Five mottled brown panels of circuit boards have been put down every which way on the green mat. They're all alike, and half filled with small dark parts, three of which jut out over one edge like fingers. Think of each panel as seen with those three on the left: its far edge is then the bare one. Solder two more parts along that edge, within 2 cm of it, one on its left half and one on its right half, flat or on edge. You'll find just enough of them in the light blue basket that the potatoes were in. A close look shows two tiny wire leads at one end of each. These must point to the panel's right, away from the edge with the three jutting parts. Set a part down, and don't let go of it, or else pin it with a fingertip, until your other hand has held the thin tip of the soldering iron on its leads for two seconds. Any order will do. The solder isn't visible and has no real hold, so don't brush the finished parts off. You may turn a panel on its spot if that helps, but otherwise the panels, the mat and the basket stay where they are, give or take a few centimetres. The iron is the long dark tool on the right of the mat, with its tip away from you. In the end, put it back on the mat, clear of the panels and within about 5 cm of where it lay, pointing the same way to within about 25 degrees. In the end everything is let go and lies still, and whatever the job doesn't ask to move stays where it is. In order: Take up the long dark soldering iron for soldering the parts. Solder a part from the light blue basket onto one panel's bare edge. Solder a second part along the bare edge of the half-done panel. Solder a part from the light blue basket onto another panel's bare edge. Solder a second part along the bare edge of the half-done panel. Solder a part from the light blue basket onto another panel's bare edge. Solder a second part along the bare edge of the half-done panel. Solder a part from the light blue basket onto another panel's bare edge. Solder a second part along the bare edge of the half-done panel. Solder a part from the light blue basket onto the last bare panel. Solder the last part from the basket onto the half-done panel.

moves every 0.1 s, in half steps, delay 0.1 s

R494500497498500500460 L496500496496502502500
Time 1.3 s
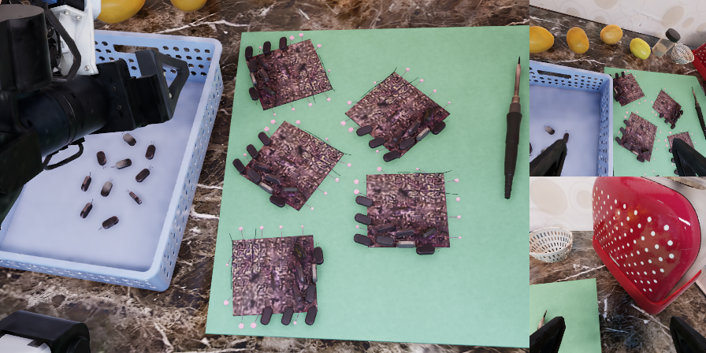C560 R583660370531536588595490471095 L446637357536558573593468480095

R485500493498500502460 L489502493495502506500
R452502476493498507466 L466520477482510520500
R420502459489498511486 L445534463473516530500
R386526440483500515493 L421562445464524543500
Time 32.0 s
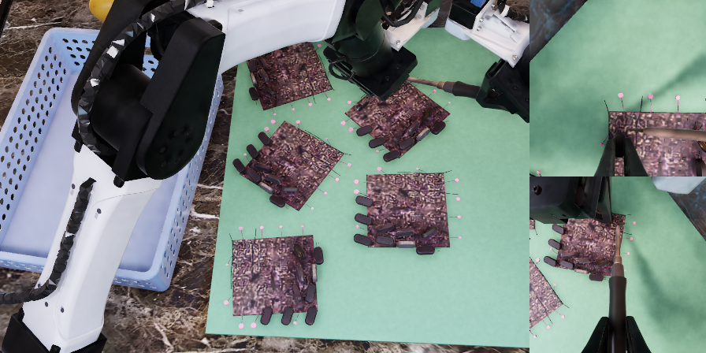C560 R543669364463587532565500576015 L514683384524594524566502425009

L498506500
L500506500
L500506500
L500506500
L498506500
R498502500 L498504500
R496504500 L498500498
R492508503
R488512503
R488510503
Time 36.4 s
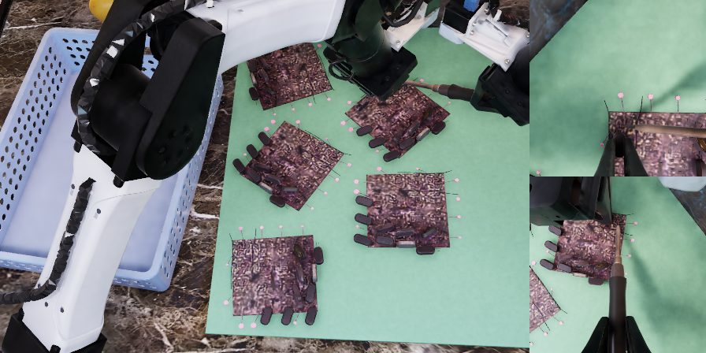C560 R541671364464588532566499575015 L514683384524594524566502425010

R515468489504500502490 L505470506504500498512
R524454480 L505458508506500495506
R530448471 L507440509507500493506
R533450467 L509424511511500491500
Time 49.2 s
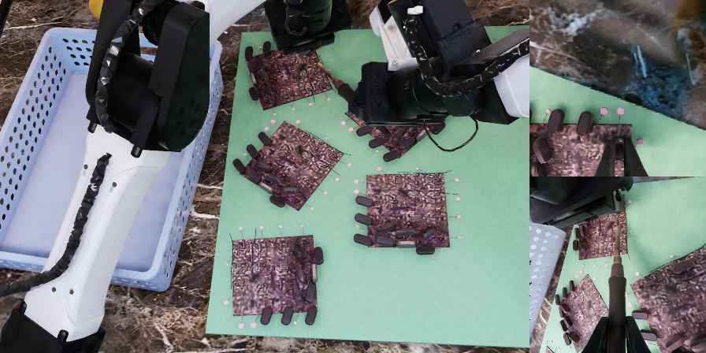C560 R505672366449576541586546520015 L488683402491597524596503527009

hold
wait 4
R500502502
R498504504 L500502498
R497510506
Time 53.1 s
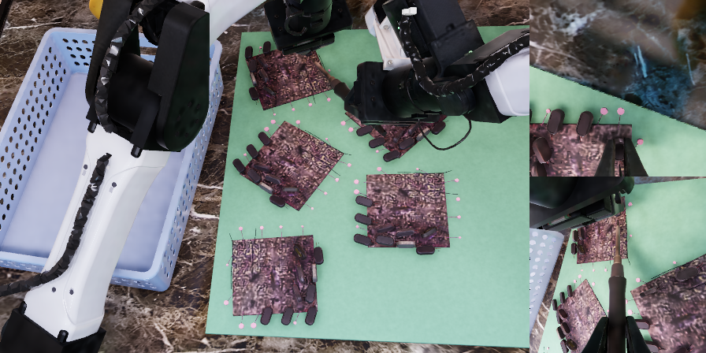C560 R504674368449576541586546521015 L488684402491597524596502527010

R508462481504500504490 L505472506504500498512
R514446471506500503490 L503460508508500497507
R519442460506500503490 L503444512510500495507
R518448456 L503426514514500495500
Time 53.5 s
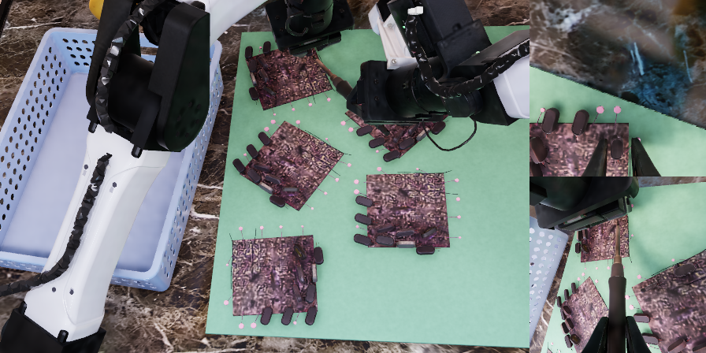C560 R505670366448574543586547521015 L489684402492597523596501527024

R515470461 L503406516517500492500
R511490465 L504386518519498490500
R508500471494498497490 L485358507519498490500
R506500475496498498490 L466336499517498488500
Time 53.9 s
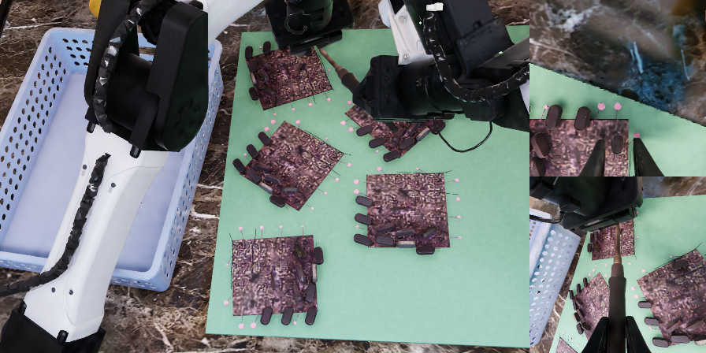C560 R506665364447572545585548522015 L489682401493597523596501527026

R504496480 L426320474511498491500
R504494480 L388316457505498494500
R502492482 L356350442500498496500
R503492486 L348384435498498498500
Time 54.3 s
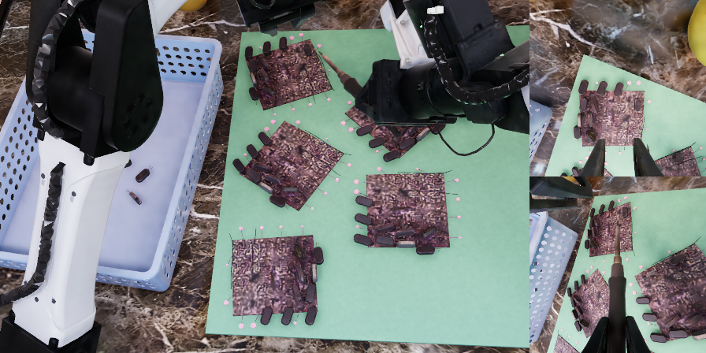C560 R507665362448573544585548522015 L478663395495597523596498529026

R501496492 L351438427496502498500
R502502496 L359474428496504498500
R502506496 L364518431498506496500
R500504498 L369544445502506496500
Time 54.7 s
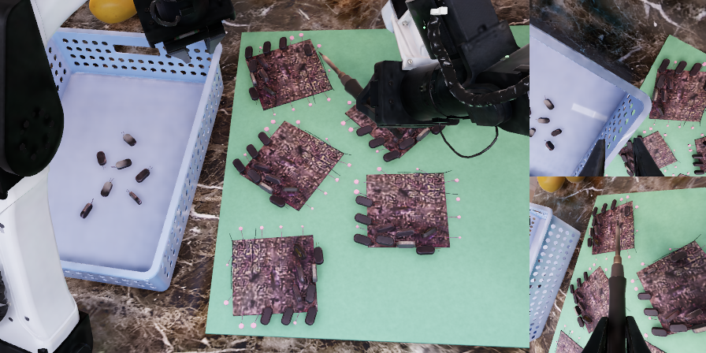C560 R507664361448573544585548522015 L452660380493599510594503533026

L369562453506506495500
L372568463510508495500
L383552476514510497500
L394534487518510496500
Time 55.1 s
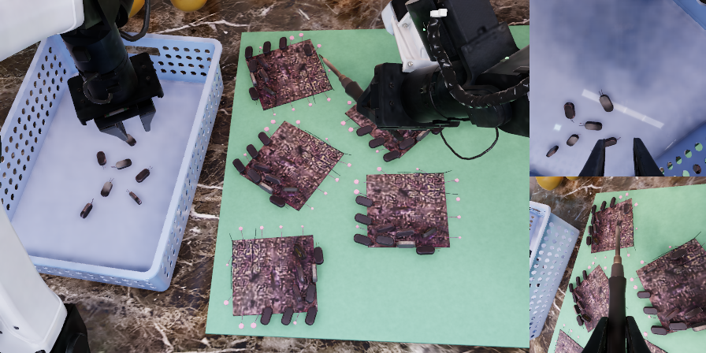C560 R507665361448573544585548522015 L428677364495600497593506536026

L429502512522512498500
L456482526522512500500
L477470534522512504500
L486470529518508504500
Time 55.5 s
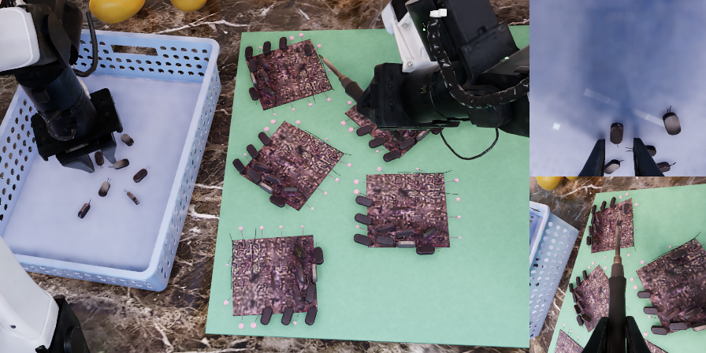C560 R507665361448573544585548522015 L417684360498600498594503535026

L490470523516506505500
L490468523516504505500
L490468523514504505500
L490468521514504505500
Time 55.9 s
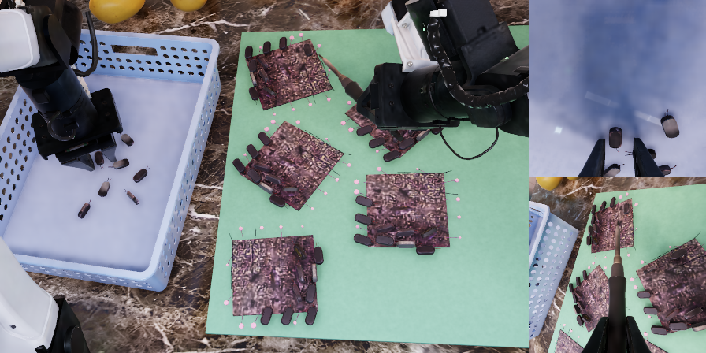C560 R507665361448573544585548522015 L417684361498600499595502532026

L492470521512502505500
L491478517510500503500
L493488511506500503500
L495494508
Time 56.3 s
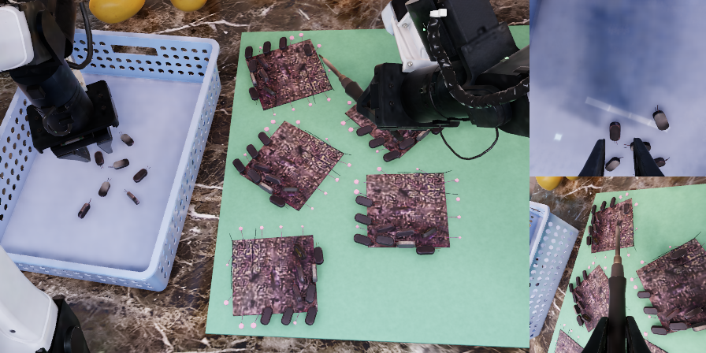C560 R507665361448573544585548522015 L417681363497600504595502531026

L497496506
L499496506
L501496506
L500498504
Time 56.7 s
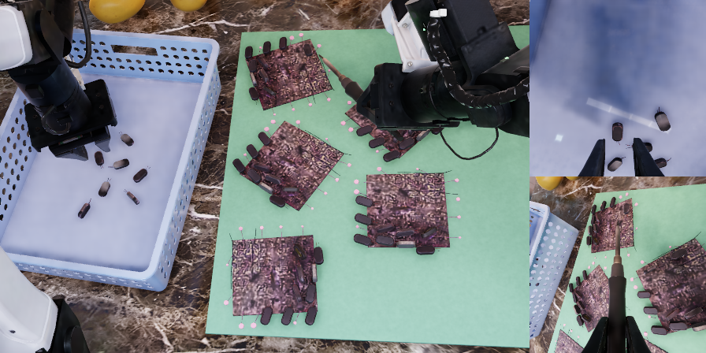C560 R507665361448573544585548522015 L416680363496600505595502531026

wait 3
L498508498
L498512498500504500500
L498522498
L497532494
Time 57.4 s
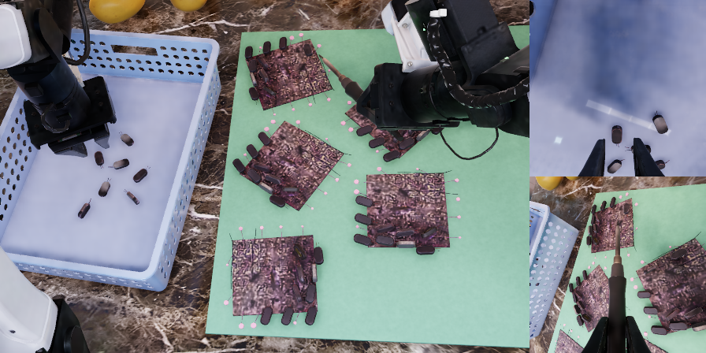C560 R507665361448573544585548522015 L416680364496600507595502531026

L499536490
L501536484492502499500
L501532484492502499500
L500530482490500499500
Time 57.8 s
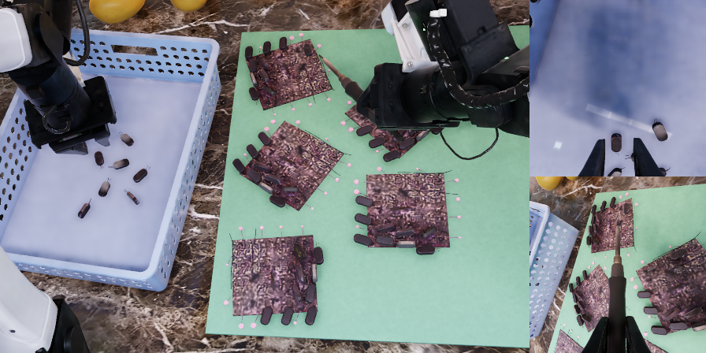C560 R507665361448573544585548522015 L416681366496599509595502530026

L500528480490500499500
L502528480490500499500
L502526480490500499500
L502522482490500499500
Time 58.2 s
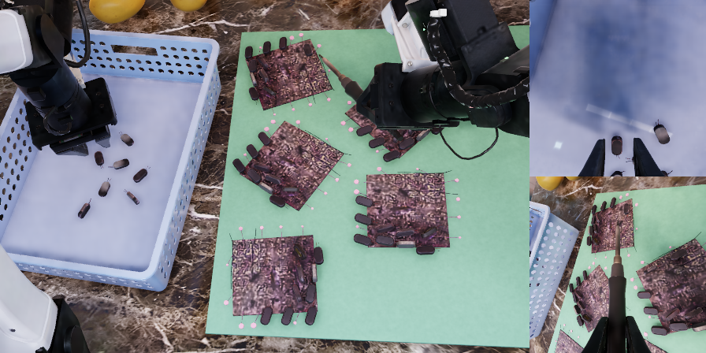C560 R507664361448573544585548522015 L416682365496600508595502530026

L501512490
L502504496
hold
hold
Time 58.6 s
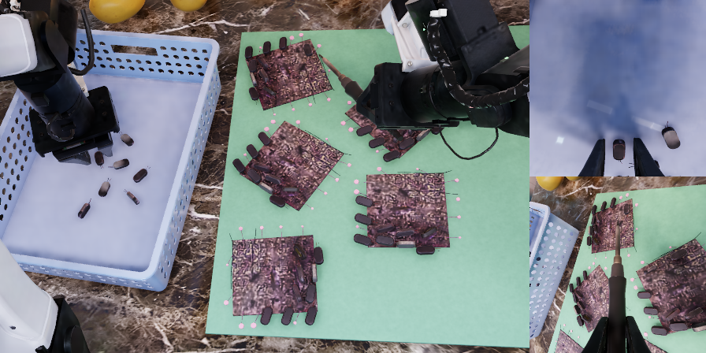C560 R507664361448573544585548522015 L416684364496600505595503530026

hold
L500500500500500500481
L500500500500500500481
L500500500500500500491
hold
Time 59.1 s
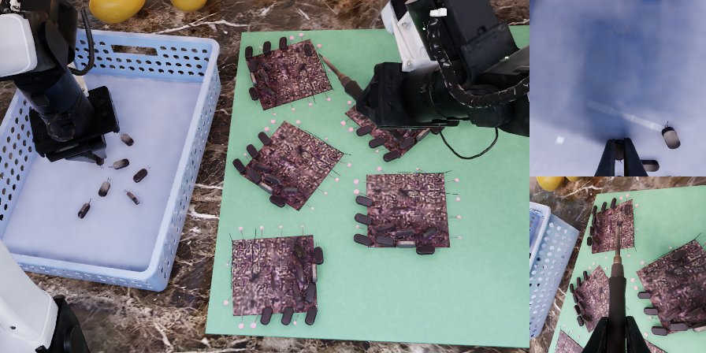C560 R507664361448573544585548522015 L416684364496600505595503530009

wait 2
R504500500500496496490 L500492500
R506500499499494494490 L500484500
R514500501501484484490 L508446503
R524506500502474474490 L517410509
R536510497505464463490 L557370527508500499500
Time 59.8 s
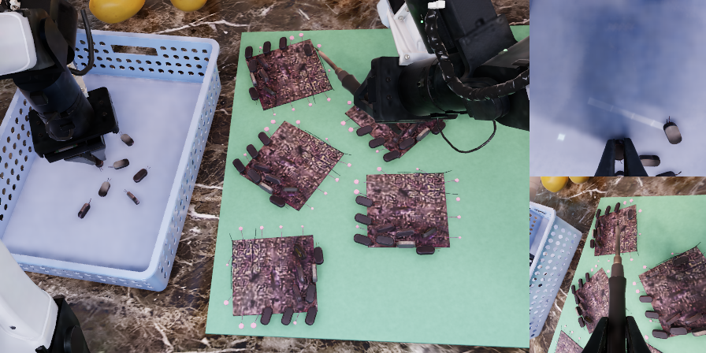C560 R506662362448573544585545527015 L416683363496600503595503530009

R545514492506456457490 L591350536510500501500
R553518489510450453490 L634376539508500501500
R555518487512444451490 L650414537
R555520487516442450490 L653460533498490502500
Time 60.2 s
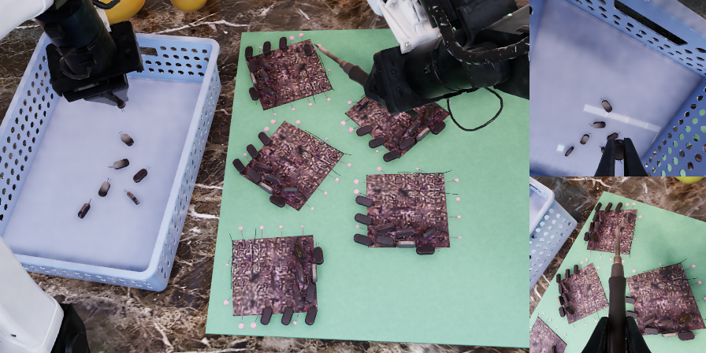C560 R510661364453578540584527546015 L433662373497599512597500524009

R555520487520442450490 L650494537496486504500
R555522489526442454490 L648502541499486506500
R553520491530442457490 L649496549503486506500
R550522496531446463490 L649502555506486505500
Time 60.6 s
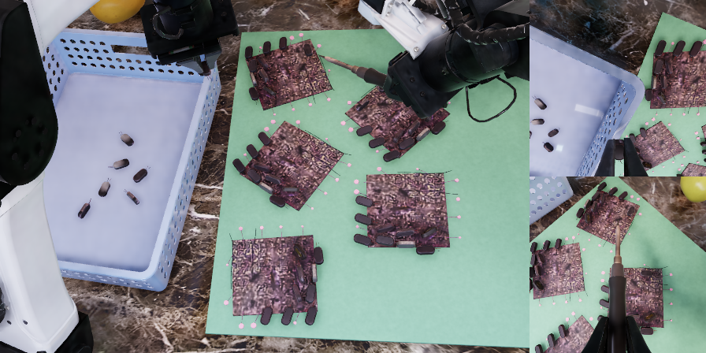C560 R516662365459582539572503569015 L460660380497599511597501522009

R546524494531450469490 L647514552506488505500
R532522499530458477490 L620552540505488506500
R522518504527464484490 L597582530503488508500
R511514507521474490490 L551592514501490508500
